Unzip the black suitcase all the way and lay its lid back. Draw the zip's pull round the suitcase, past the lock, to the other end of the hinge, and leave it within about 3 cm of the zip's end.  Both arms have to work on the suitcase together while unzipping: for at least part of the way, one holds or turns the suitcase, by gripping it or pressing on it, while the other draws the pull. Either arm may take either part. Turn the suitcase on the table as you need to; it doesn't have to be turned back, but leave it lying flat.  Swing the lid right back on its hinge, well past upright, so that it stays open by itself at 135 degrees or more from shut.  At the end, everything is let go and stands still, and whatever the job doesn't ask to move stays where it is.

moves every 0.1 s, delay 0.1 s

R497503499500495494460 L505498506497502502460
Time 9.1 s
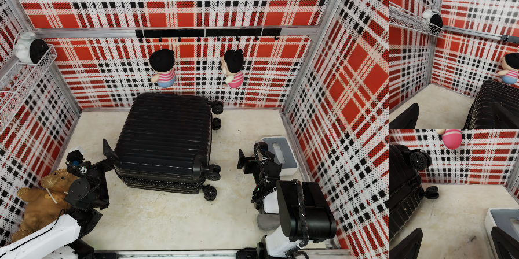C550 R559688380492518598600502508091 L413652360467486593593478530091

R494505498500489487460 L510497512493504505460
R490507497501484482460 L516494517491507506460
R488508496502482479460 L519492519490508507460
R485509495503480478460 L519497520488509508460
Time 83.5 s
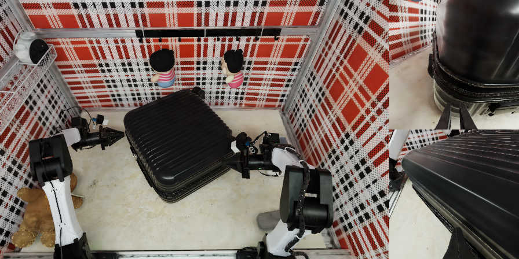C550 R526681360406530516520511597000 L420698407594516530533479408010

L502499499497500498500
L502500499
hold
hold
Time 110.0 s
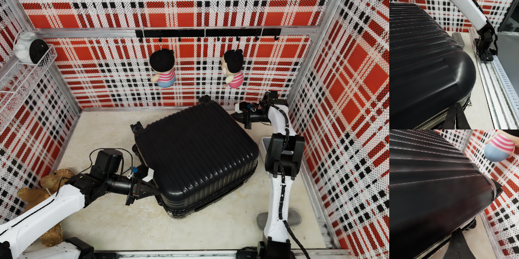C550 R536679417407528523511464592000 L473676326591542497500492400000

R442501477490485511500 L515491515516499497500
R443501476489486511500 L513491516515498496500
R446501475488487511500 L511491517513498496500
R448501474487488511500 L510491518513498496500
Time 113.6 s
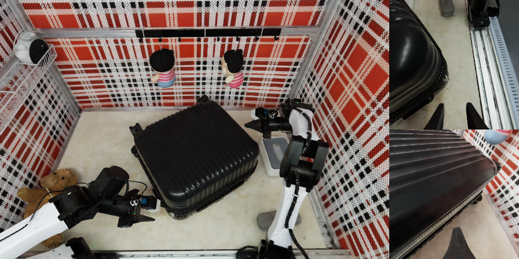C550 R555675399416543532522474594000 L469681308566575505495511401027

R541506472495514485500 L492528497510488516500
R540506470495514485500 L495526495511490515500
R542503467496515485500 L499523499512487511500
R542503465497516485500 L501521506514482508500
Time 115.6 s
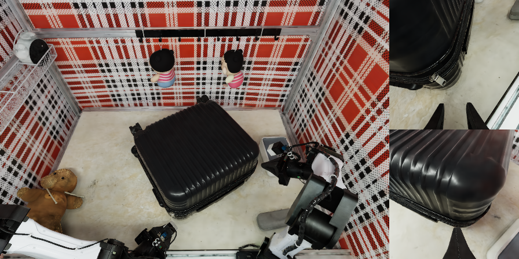C550 R562681356425549545555506584000 L479697305547552571572524435027

R492498492499504510500 L494496514504486486500
R490500490498504511500 L493499513504486487500
R494502491498504508500 L491501511504489492500
R497501493498504506500 L491501511504490494500
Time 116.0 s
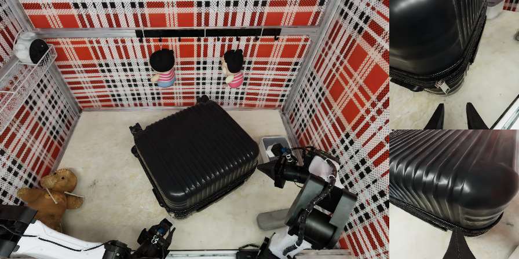C550 R558680354421542544554513583000 L480696307546545576581513443027

R498500494499503505500 L490500511504491495500
R496501493499503505500 L490501511504491495500
R496502492498503505500 L490501511504492496500
R496503492498503505500 L490502512504492496500
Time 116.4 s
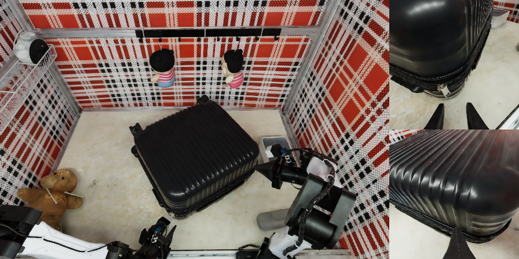C550 R555680353418537544552517584000 L481694308546541579585507447027

R496502493498503505500 L489502512504491496500
R499502494499503504500 L489503510504493498500
R502502495499503502500 L488504509504494500500
R505502496499504500500 L488504509504495502500
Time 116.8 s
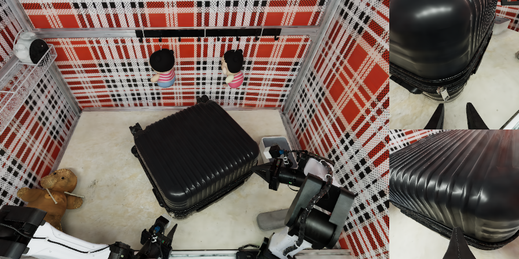C550 R553679353416534543551520584000 L482694308546538581587502450027

R505504496499503500500 L487505508504495503500
R505504496499503499500 L487506508503496504500
R505504496499503499500 L487506508503496504500
R505503496499503499500 L488505507503497504500
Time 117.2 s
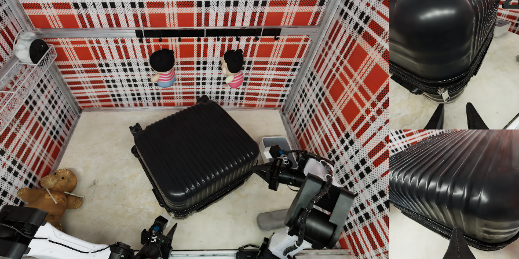C550 R553680352416533543551521583000 L481694309544537582588502452027

R505502498500503498500 L491503505502498504500
R505502500 L495502503502499503500
R503502500 L497501501
R502503501
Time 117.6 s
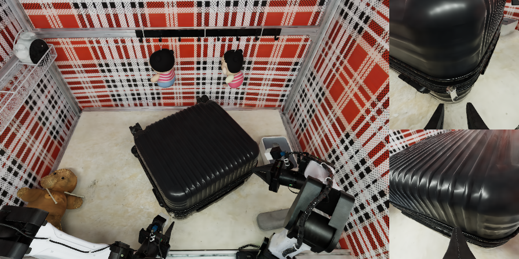C550 R553680352417533545553521582000 L479695311541536584589505454027

R501503500
R501503499
R501502499
hold
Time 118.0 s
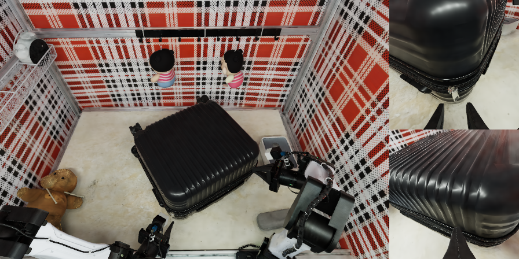C550 R554680352418534545554520582000 L479695311541536584589506454027

hold
hold
hold
hold
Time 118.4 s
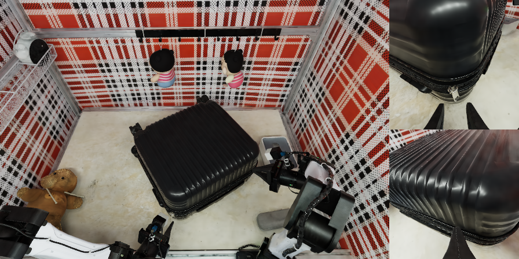C550 R554680352418535545554520582000 L478695311541536584589506454027

R497500502 L503502504499501499500
R495501503501499501500 L504503508
R494501504 L507504510498502498500
R495500503 L509502506497502497500
R494499504 L511501504497503497500
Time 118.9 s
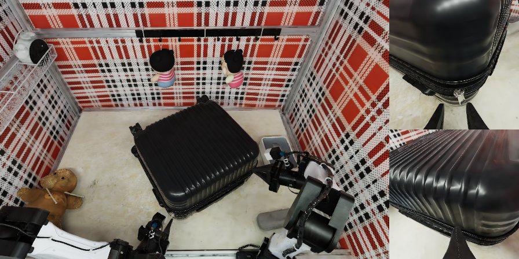C550 R554681352418535545554521582000 L478696314539536584589507455027

R494499504 L512502503496504496500
R493499504 L511503505496504497500
R493498505 L511504505496504497500
R494497505 L512503504497504497500
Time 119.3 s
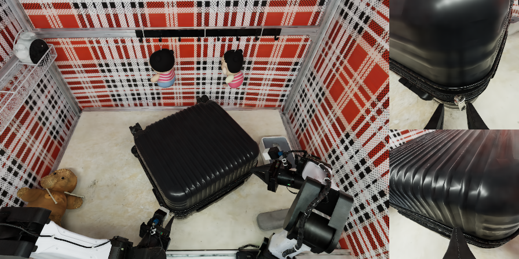C550 R553682353418535545554521582000 L479697316541538583589505454027

R495497504 L510502502498503497500
R496497503 L509501500498503497500
R496497502 L508499498498503497500
R496496502503499501500 L507499498498502497500
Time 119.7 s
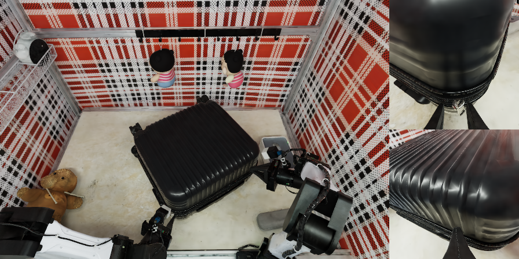C550 R552682353418535545554521582000 L480698317542538583588505453027

R497496501 L506499499498502497500
R498497501 L506499499498502497500
R499497501 L505499499498502497500
R499498501 L504500499
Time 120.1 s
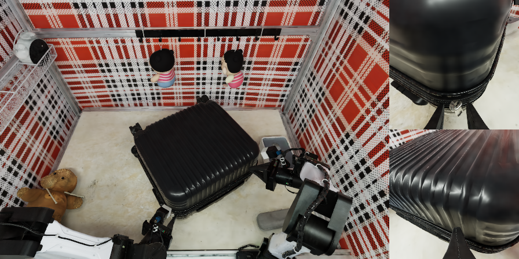C550 R552681354418534545553520582000 L481697317543538582588503452027

L502500499
hold
hold
L499500500500500501495
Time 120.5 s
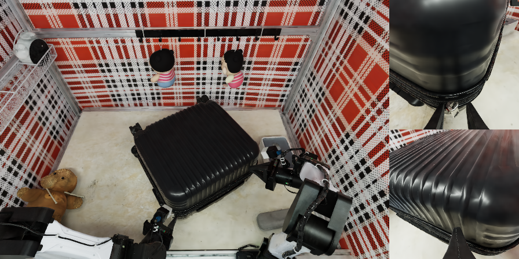C550 R551681354417533545553519583000 L482697316545538581587501451027

L499500501501499501495
L499500501501499501495
L499500500501499501495
L499500501501499500495
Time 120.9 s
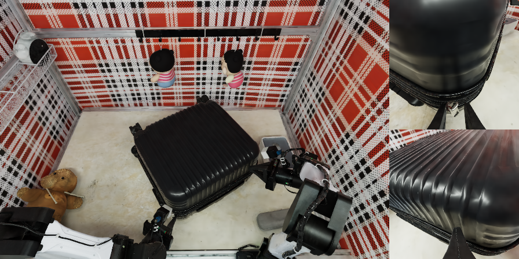C550 R551681354417533545553519583000 L482697316545538581587501451020

L499500501500499500495
L499499501500499500495
L499499500500499500495
L499499500500499500495
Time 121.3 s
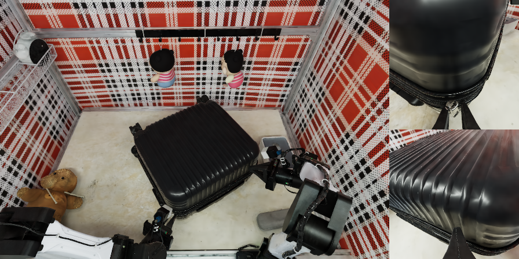C550 R551681354417533545553519583000 L481698316544538581587502451013

L500499500500500500495
L500499500500500500495
L500499500500500500495
L500499500500500500495
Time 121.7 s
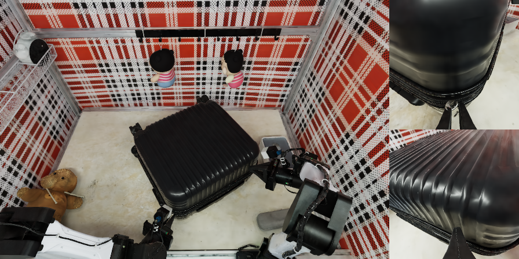C550 R551681354417533545553519583000 L481698316544538581587502452008

L500499500501500500495
L500499500501500500509
hold
hold
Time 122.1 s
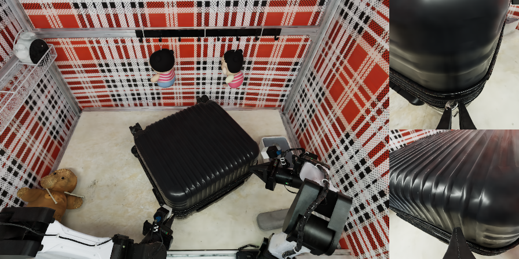C550 R551681354417533545553519583000 L481698316544538581588501452009

hold
L496499503497502498500
L492499505494505496500
L489499506490508494500
L489499507489509493500
L492499506489509492500
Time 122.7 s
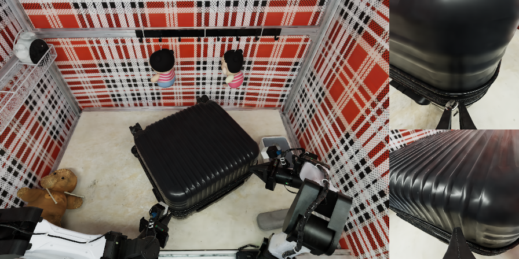C550 R551681354417533545553519583000 L477698318549543576585497448009

L495499505489509491500
L497499504489509490500
L498499504489509490500
L498499504490509491500
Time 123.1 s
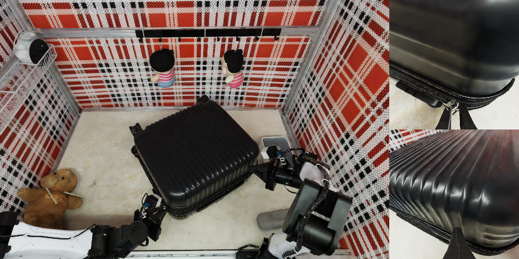C550 R551681354417533545553519583000 L474698322555546569581489443010

L497499505491508492509
L497499505491508492500
L497499507492508493500
L496499510494507494500
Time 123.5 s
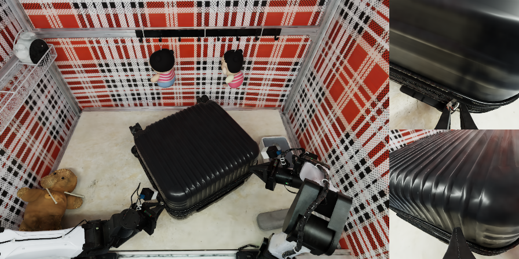C550 R551681354417533545553519583000 L471698326560548564578482440011

L495499512495507495500
L494499513496507495500
L494499514497508495500
L494499514498508495500
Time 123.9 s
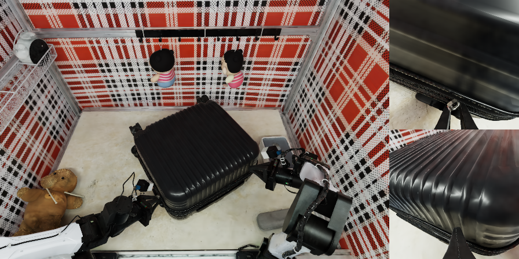C550 R551681354417533545553519583000 L467698332562549561576480439011

L494499515499509496500
L494499515502510497500
L495499516504511498500
L495499516506512499500
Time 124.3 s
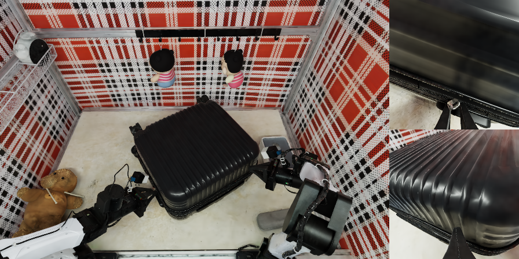C550 R551681354417533545553519583000 L462698339564548560574481435011

L495498517508513500500
L495496519509514501500
L494496520510515503500
L493496522509516503500
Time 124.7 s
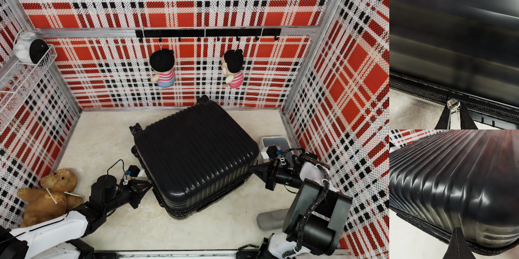C550 R551681354417533545553519583000 L458698346566545560571488431011

L493498522508516503500
L493498522507516502500
L492497523506515501500
L491496524505514499500
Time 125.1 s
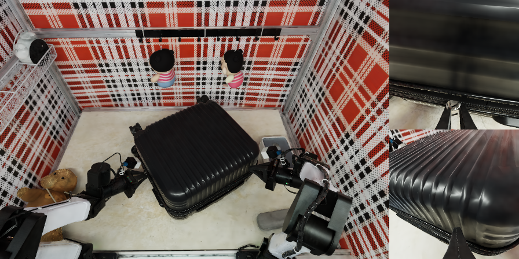C550 R551681354417533545553519583000 L452699357570545556564497423009

L489496525505513498500
L488495526504513496500
L487495527504514495500
L488495525504514493500
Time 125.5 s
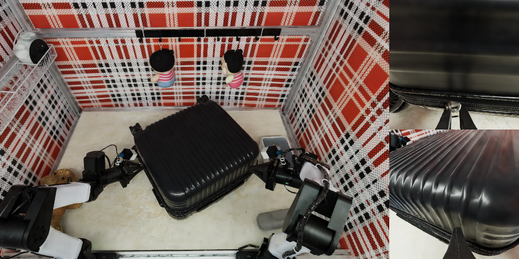C550 R551681354417533545553519583000 L447699366573543552559499419009

L490494521503514491500
L496494510503512492500
L498493507502511492500
L497493508502510491500
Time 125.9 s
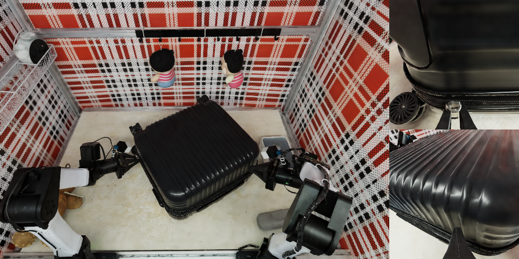C550 R551681354417533545553519583000 L443699373580539546550498414009

L498493508502508492500
L497493512502507492500
L496493513503506493500
L495493516503506493500
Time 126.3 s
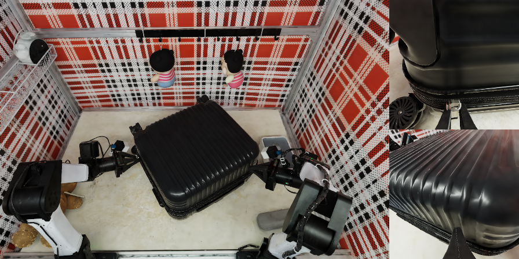C550 R551681354417533545553519583000 L442699374586534539543494410010

L496493515503504495500
L496493515503503495500
L496493516503503495500
L495493518503503495500
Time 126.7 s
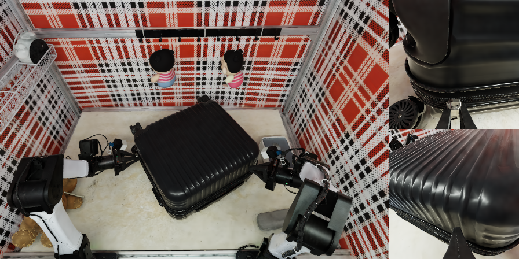C550 R551681354417533545553519583000 L442699376589529534538492408010

L495493519504503495500
L496493516503502496500
L496493513503501497500
L498494506502501497500
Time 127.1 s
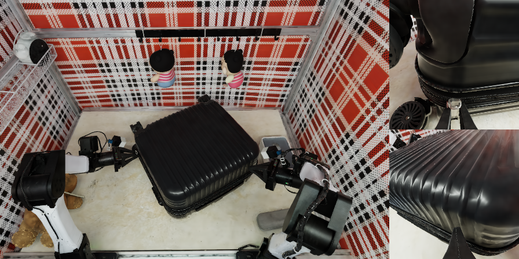C550 R551681354417533545553519583000 L440699380590527534537493407010

L499494503502502497500
L499494503501502497500
L499494503501501497500
L500494503501501497500
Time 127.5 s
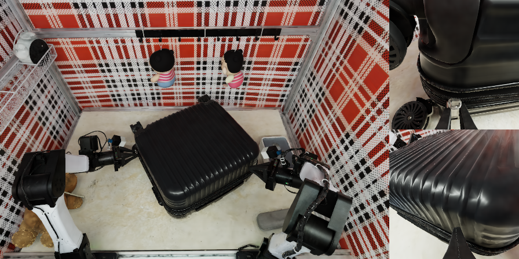C550 R551681354417533545553519583000 L440699380590527534537493407010

L500494503502501497500
L500494502502501498500
L500494502
L500495502
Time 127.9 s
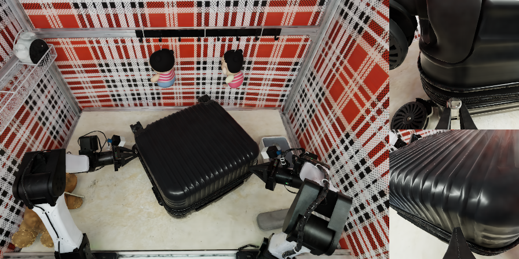C550 R551681354417533545553519583000 L440699380591526533536492407010

L500495502
L497496500501499501514
L494498498500498503509
L490500493499498506500
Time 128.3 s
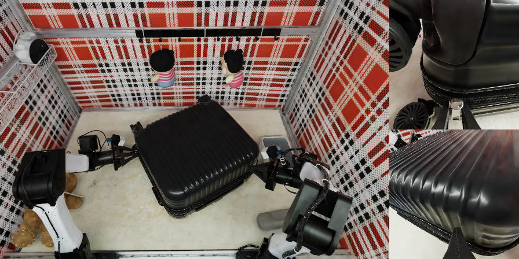C550 R551681354417533545553519583000 L439697382590525535537494407021

L487504486495498508500
L478497485494496511500
L472492486492494513500
L474478494489492511500
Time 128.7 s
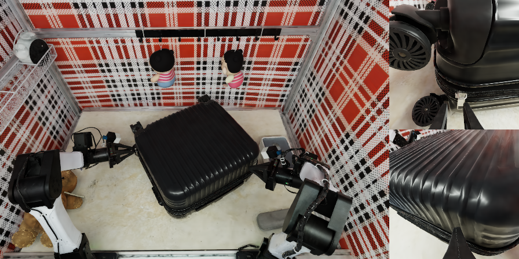C550 R551681354417533545553519583000 L432694384587531539542498409019

L479467501486491508500
L489460509485493504500
L496457512483493501500
L507460515482495499500
